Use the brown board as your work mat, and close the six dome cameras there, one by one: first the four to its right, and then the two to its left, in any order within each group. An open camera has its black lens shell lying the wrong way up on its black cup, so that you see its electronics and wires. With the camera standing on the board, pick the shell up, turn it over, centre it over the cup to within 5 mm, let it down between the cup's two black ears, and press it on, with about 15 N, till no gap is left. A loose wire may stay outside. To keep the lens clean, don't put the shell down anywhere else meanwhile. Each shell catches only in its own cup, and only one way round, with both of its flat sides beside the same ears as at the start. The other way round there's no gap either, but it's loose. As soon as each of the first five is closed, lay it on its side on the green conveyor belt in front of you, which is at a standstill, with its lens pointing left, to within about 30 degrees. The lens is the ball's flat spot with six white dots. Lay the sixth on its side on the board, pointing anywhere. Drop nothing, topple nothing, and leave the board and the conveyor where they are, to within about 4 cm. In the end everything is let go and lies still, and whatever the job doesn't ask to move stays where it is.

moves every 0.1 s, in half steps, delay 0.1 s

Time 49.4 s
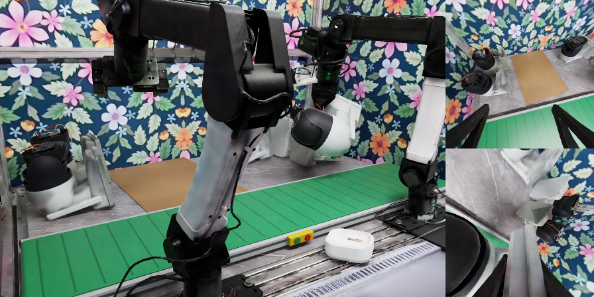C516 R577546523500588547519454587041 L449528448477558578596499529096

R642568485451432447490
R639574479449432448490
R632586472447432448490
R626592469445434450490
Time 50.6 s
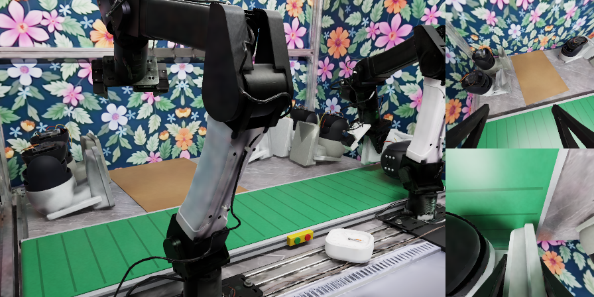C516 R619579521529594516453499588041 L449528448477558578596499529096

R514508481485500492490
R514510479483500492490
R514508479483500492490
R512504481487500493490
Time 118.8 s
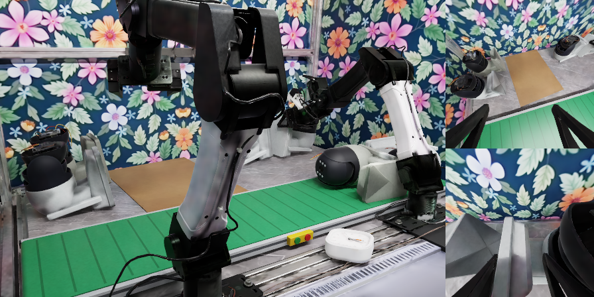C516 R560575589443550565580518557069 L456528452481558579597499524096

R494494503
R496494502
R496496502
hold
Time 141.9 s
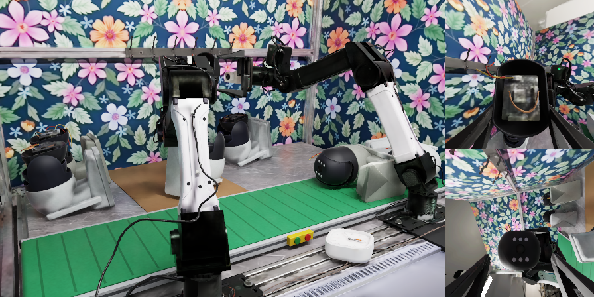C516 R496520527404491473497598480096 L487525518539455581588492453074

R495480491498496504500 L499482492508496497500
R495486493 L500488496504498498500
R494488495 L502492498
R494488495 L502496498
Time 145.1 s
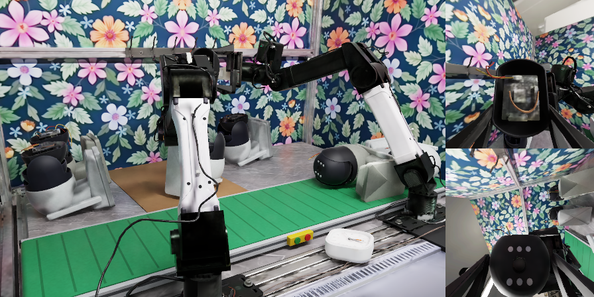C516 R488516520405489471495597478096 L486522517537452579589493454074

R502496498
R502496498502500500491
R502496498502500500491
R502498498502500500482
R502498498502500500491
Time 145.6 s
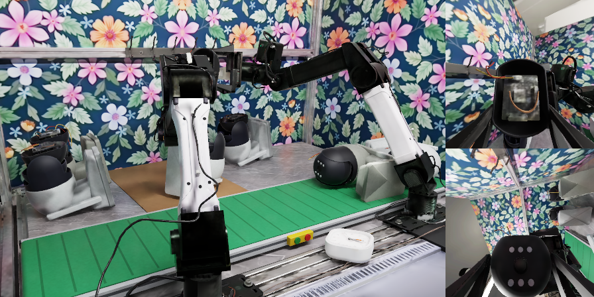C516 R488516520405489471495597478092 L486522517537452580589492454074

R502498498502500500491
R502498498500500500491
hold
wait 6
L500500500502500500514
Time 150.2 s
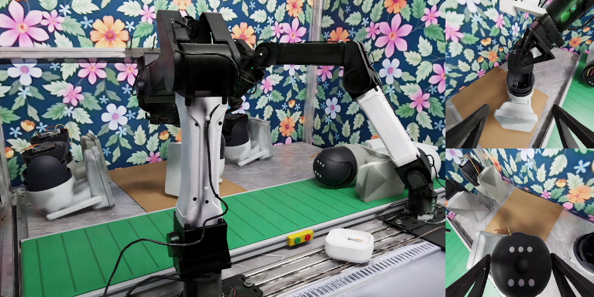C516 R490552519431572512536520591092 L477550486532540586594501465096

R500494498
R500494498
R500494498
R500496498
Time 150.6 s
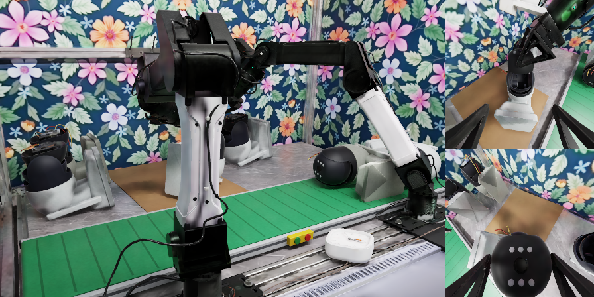C516 R490552519431571511536520591092 L477550486532540586594501465096

R500496500
R500496500
R500496500
R500496500
R496512496504504502490
R495526489506506501490
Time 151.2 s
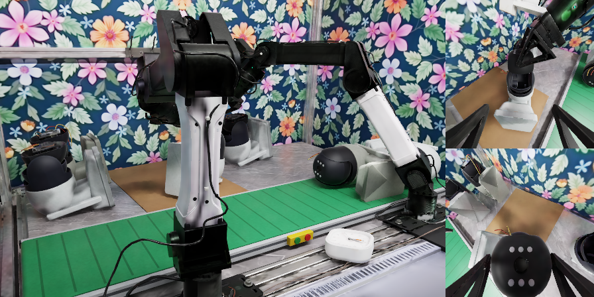C516 R490552518431571511536521591092 L477550486532540586594501465096

R495524489506506501490
R495502493508504503490
R496478502507504509490
R500480500507502507490
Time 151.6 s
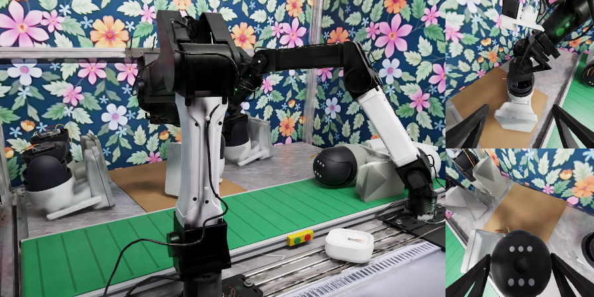C516 R489558517432573511537521590092 L477550486532540586594501465096

R502482500506502505490
R502478502508502505490
R502476502508502505490
R500482500506502505490
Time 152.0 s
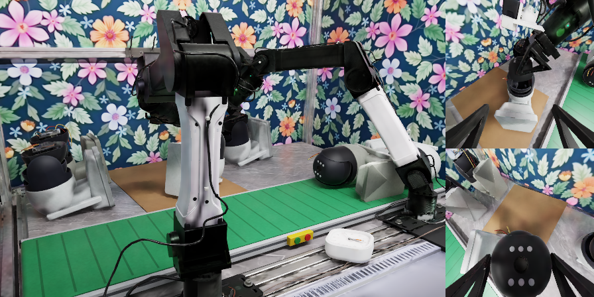C516 R489557517432572512538520590092 L477550486532539586594501465096

R498506498
R496528496
R498532498
R496520500
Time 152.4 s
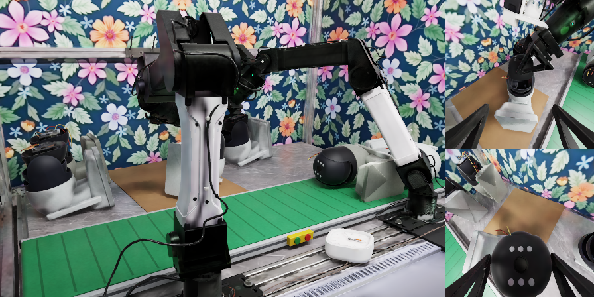C516 R490557516430570514538519591092 L477550486532539586594501465096

R496506504
R498506502
R498508500
R500508500
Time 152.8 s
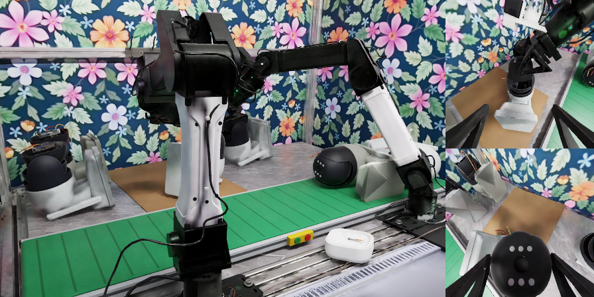C516 R489557517430570515538519591092 L477550486532539586594501465096

R500508500
R500508500
R500508500
R500508500
R500508500
R500508500
R500508500
R498520498
R496530496502500502490
R494536495
R494530495504502504490
R496506498503502506490
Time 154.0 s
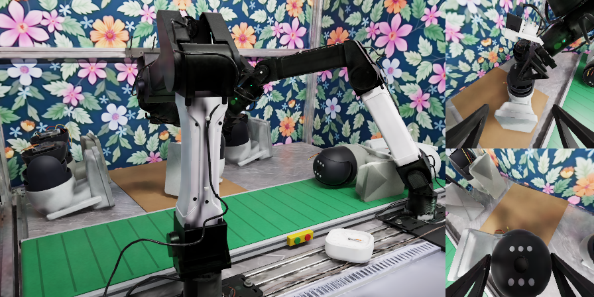C516 R489563516430570514538519591092 L477550486532539586594501465096

R500496500
R504488504
R504490504
R506490503
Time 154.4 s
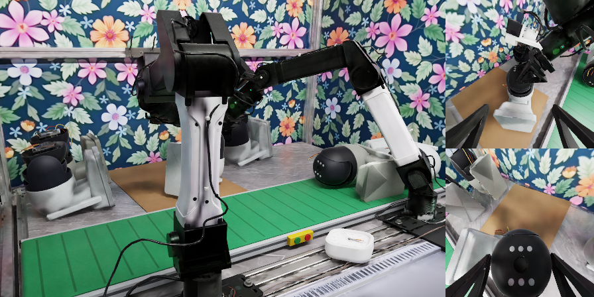C516 R488565515429569515537519591092 L477550486532539586594501465096

R506490503
R519536490495500487490
R531584477487500472490
R550628461478498457490
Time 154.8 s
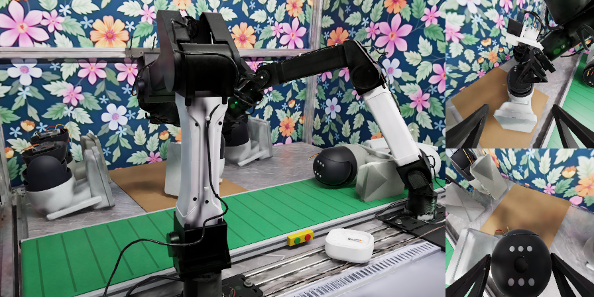C516 R488565515429569515538519591092 L477550486532539586594501465096

R570670445468496440490
R592698431461494430490
R611724417457494417490
R624742409451494408490
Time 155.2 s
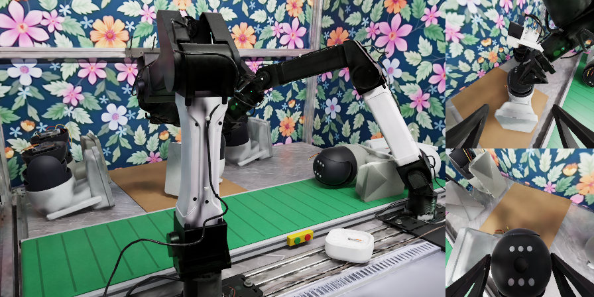C516 R489566515429569515538519591092 L477550486532539586594501465096

R644760397446494398490
R659774388441492391490
R672788377438492383490
R682796373434492378490
R691802365433492374490
R648752395444492398490
R607704423458494421490
R572648449472496445490
R539596472483498466490
R513522491495500487490
R489450509507502509490
R489452507507502509490
R489450507507500511490
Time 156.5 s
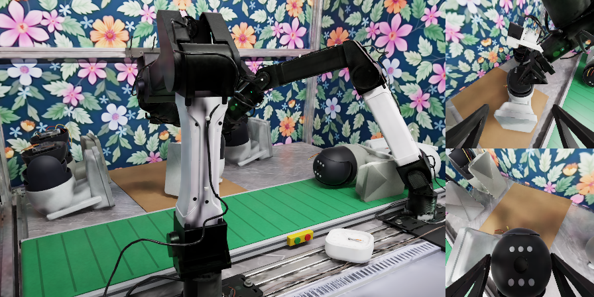C516 R489566515429569515538519590092 L477550486532539586594501465096

R494466503503500506490
R498482500502500500490
R498482500
R498482500
R496482500
R496482500
R496482500
R496482500
R496482500
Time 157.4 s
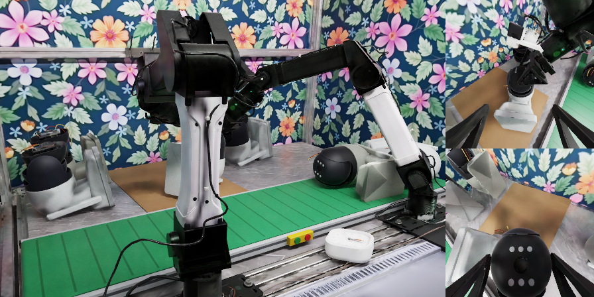C516 R489566515430570516539519590092 L477550486532539586594501465096

R496484502
R494484501
R492486501501498506490
R492486501501498506490
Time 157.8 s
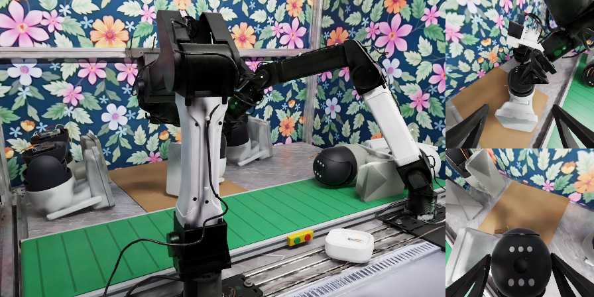C516 R489566514431571516540518590092 L477550486532539586594501465096

R492486503501498506490
R492486501501498506490
R492488501501498506490
R494490501
R494490501
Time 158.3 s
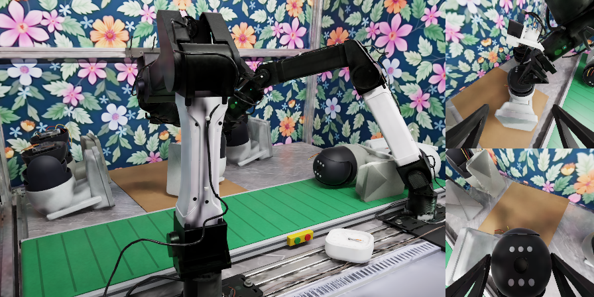C516 R489565514431571516539517590092 L477550486532539586594501465096

R494492501
R494492501
R494492501
R494492501
R496496502
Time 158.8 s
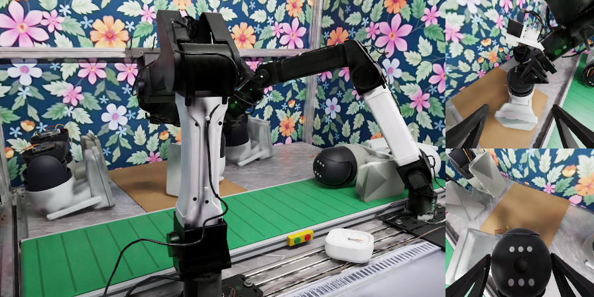C516 R489565514430570516538518591092 L477550486532539586594501465096

R498496502
hold
hold
hold
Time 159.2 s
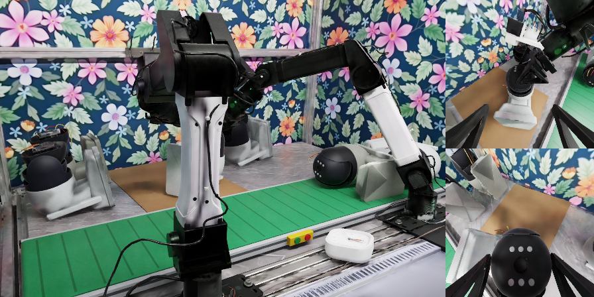C516 R488564514429569516538518591092 L477550486532539586594501465096

R514536501495500491490 L486486478494488499500
R526572505490500483490 L472472457490478499500
R544614487481498468490 L450450422484458498500
R560656468473496453490 L434432399480444500500
R571676457470496443490 L426432384474436499500
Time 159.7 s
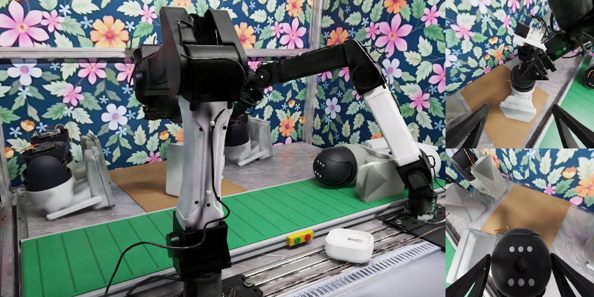C516 R488565515429569515538519591092 L473544480523542588597500474096

R582696444465496436490 L422440379470432497500
R561648460475496451490 L426462386469434493500
R537602472483496468490 L433480390467438490500
R520554486494498483490 L447496410471450491500
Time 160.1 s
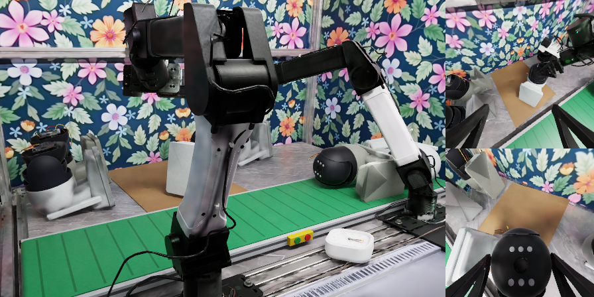C516 R489566517430570515539520590092 L462529463496547588600501504096

R502504502502500500490 L460500425475460493500
R502508502502500498514 L475510449481474494500
R502510500 L485510466486482497500
R512484501 L492510479490488497500
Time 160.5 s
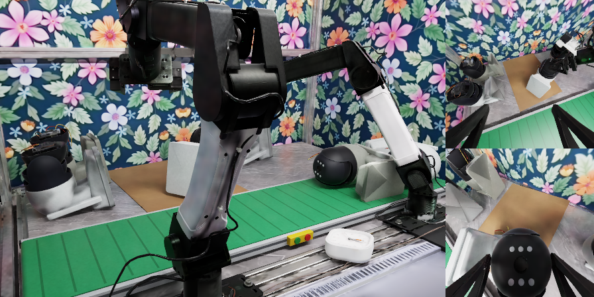C516 R488565517428568516538520590094 L457527454483555582598499520096

R532472499499500490500 L496506485494492499500
R551464491501502494500 L495500487496492500500
R566466481502504498500 L495498489496494500500
R576500466507508507500 L497498492498494500500
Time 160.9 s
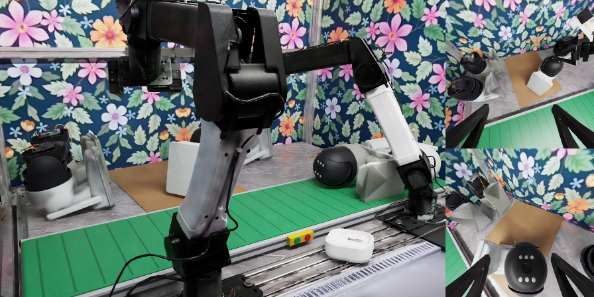C516 R487550517420557519535519592096 L456529453482557580597499523096

R573534457510512515500 L497496494
R565574440512516519500 L498500496
R552584429516520524500
R538594407515520526491
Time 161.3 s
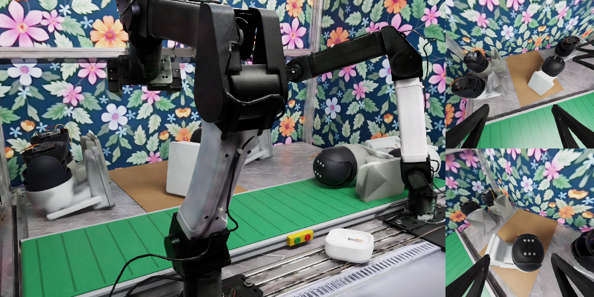C516 R498546509413542525535517592096 L456528452480558579597499525096

R534594403515522530491
R523600412513526530482
R518606423511528527483
R497602449511532529489
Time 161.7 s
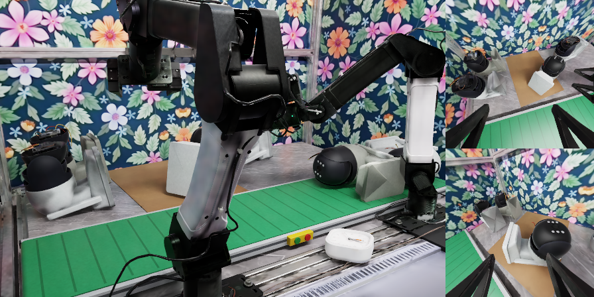C516 R501556488407522529533517593077 L456528452480558579597499525096

R483616470509534527500
R478606500506534521500
R482584518506530517500
R497550528505526511500
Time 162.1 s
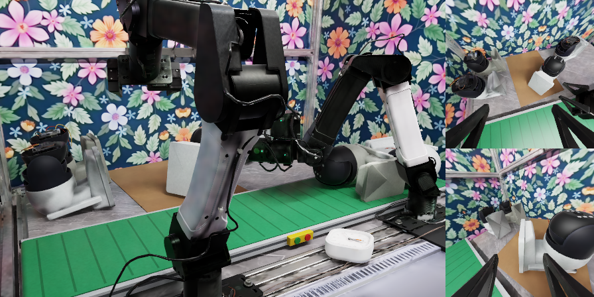C516 R495567479407503536536519591071 L456528452480558579597499525096

R505538525504520502500
R514552518501514488500
R513574511501512476500
R509588509499510470500
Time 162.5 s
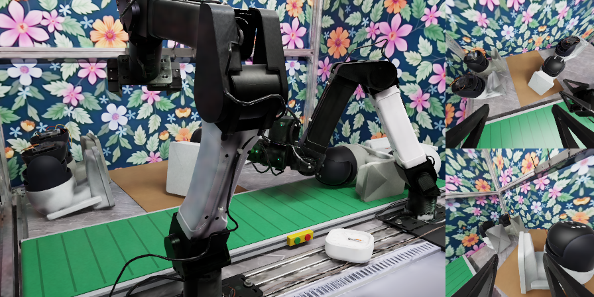C516 R493561482410488542538524589071 L456528452480558579597499525096

R509592509499510468500
R507590507499508470500
R508578503499504472500
R508558501500502478500
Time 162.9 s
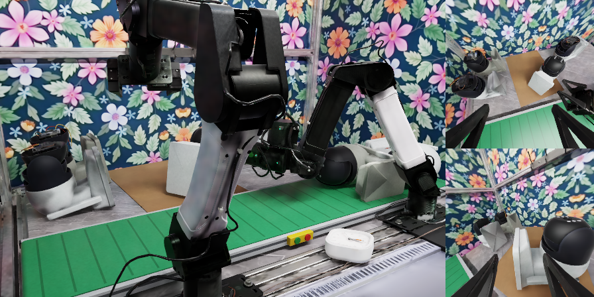C516 R494566483411493545543522588071 L456528452480558579597499525096

R504534498499500486500
R500516498501500494500
R500508498
hold
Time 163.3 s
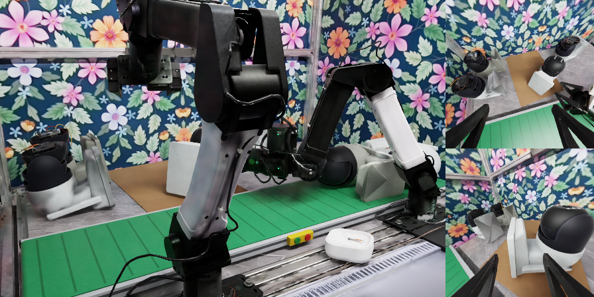C516 R495572483411500546545519587071 L456528452480558579597499525096

hold
hold
hold
R475496509
R448496519500498500500
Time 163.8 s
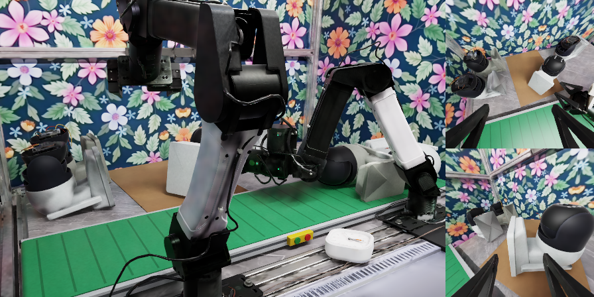C516 R495572483411500546545518587071 L456528452480558579597499525096

R420492530
R411486539
R423490542
R435496539
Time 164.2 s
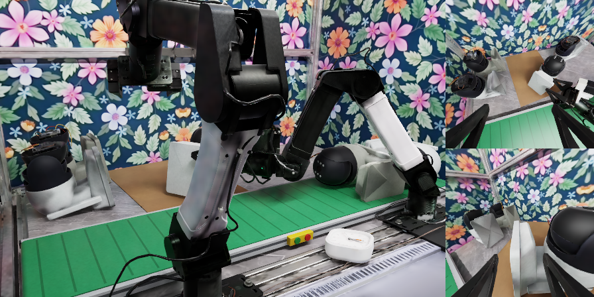C516 R483572486411499546545519587071 L456528452480558579597499525096

R459500524
R477496512
R489492507
R491488507
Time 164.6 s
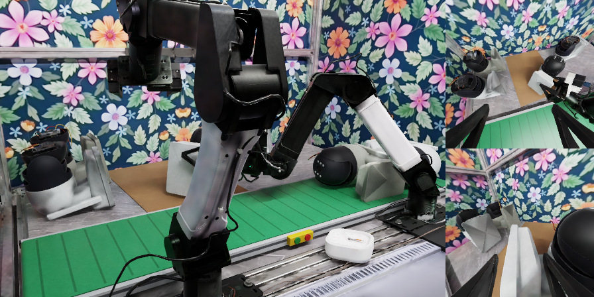C516 R478573489411501546545518587071 L456528452480558579597499525096

R491486507
R491484507
R491484507
R495488506
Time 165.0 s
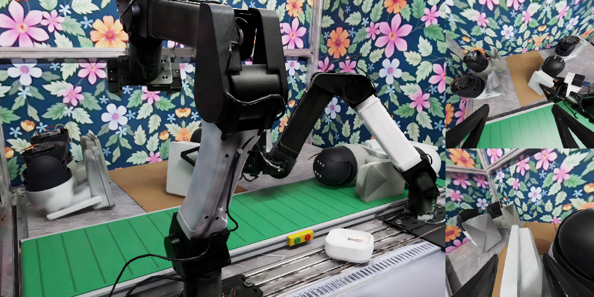C516 R477573489411501545545518588071 L456528452480558579597499525096

R498496502
hold
hold
hold
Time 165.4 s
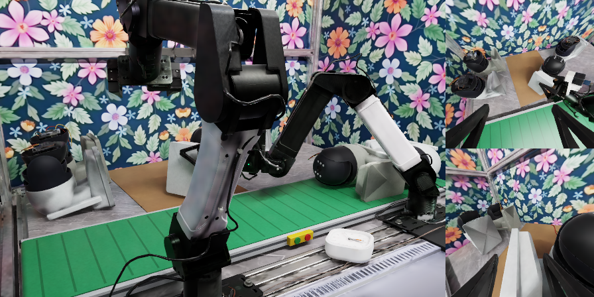C516 R477572490411500545544518588070 L456528452480558579597499525096

R500500500500500502460
R500500500500500502460
R500500502500500502460
R498498498500500502461
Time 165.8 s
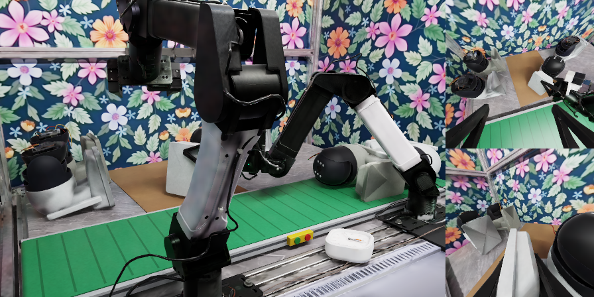C516 R477572490411500545544519588040 L456528452480558579597499525096

R498498498500500502461
R498498498500500502461
R498470498503500508490
R498442500504500515490
R500418500504500517490
R500392500506500519490
R504366496509496509490
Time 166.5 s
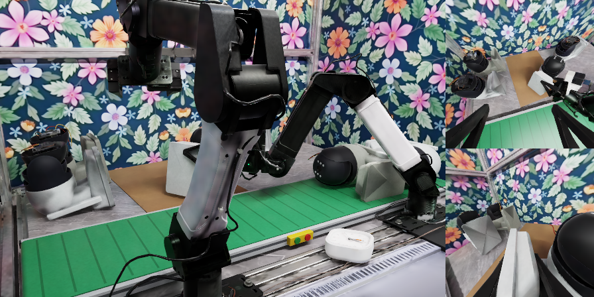C516 R477572490411501545544518588040 L456528452480558579597499525096

R511340495512490501490
R528322485518480486490
R542306480523472476490
R562316468528466467490
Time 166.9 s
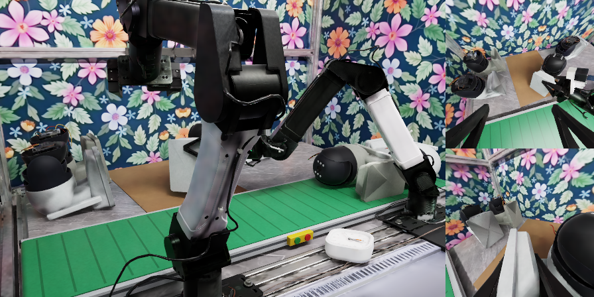C516 R478566488409514538540513591040 L456528452480558579597499525096

R573342455530462459490
R587380439529458451490
R600410426528456447490
R618436416524456442490
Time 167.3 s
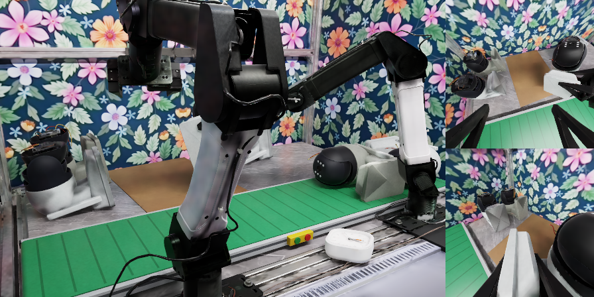C516 R488552482410536523524498597040 L456528452480558579597499525096

R630448411524458442490
R639460400522456442490
R646470395522456444490
R652488397520458442490
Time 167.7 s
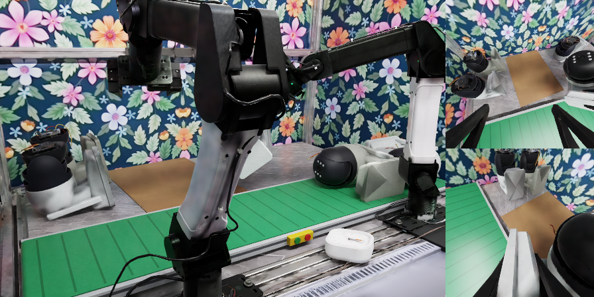C516 R507553469426567508500489599040 L456528452480558579597499525096

R657502406520460440490
R656518416521462438490
R652530428521466438490
R641540445523468436490
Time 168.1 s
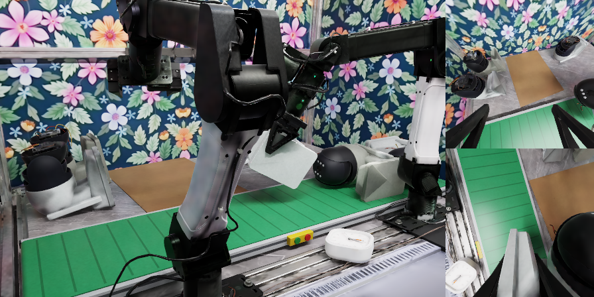C516 R528560450454589496473490596040 L456528452480558579597499525096

R629548459525470436490
R600558482524474440490
R579566498524478446490
R555556510520486464490
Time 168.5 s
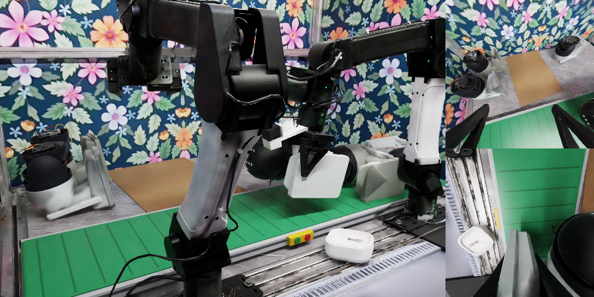C516 R544571440486599496456497590040 L456528452480558579597499525096

R541546512514490479490
R537526514511494489490
R531512515511494491490
R525500515511496495490
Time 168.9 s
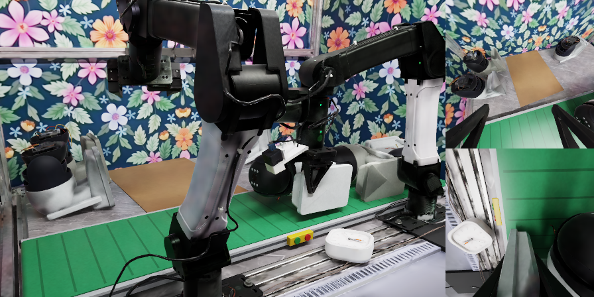C516 R547579439496600498453500588040 L456528452480558579597499525096

R523496514511496495490
R526496517511496493490
R528496517511496493490
R528496517511496493490
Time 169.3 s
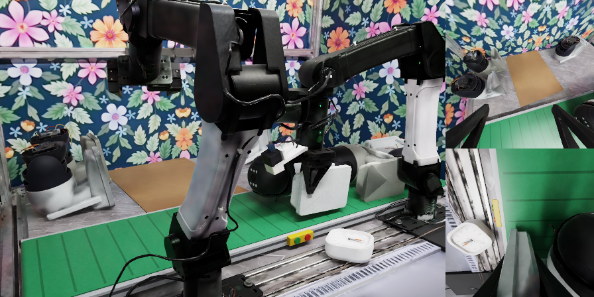C516 R547579439496600498452499588040 L456528452480558579597499525096

R525494515509498493490
R517502512506498497490
R509510507
R504518504
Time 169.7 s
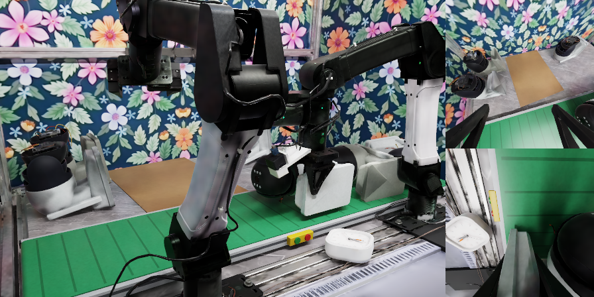C516 R550580441500600502451498587040 L456528452480558579597499525096

R496520500
R490512499499500506490
R486502497499502508490
R484500498497502508531
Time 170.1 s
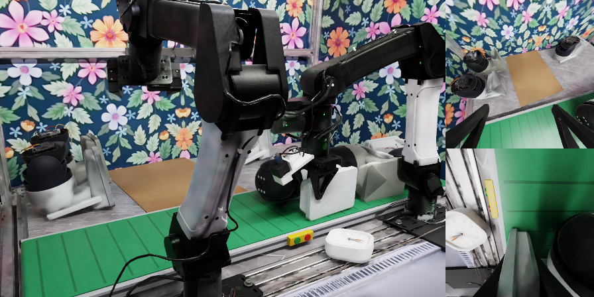C516 R552583441502600503450498587040 L456528452480558579597499525096

R484500498497502508531
R484500496497502508527
R491504491494502503500
R495506489494502501500
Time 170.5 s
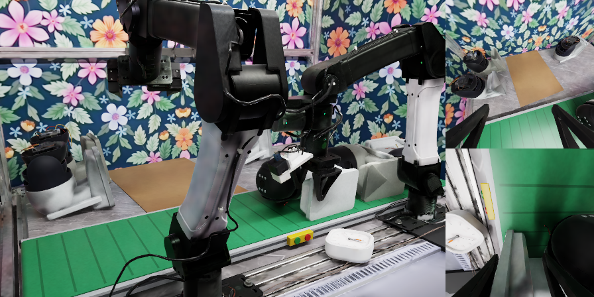C516 R551582442499600506450495587069 L456528452480558579597499525096

R499506492494502499500
R503506494
R505506494
R507506495
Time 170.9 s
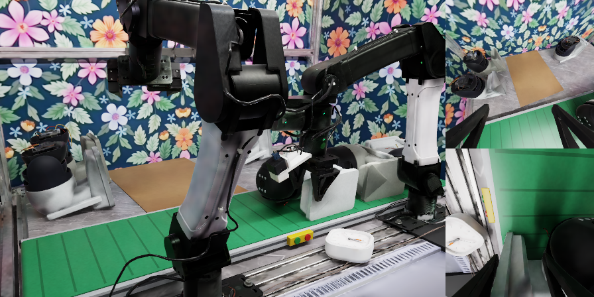C516 R550582442497600505450495587069 L456528452480558579597499525096

R504504496
R502502498
hold
hold
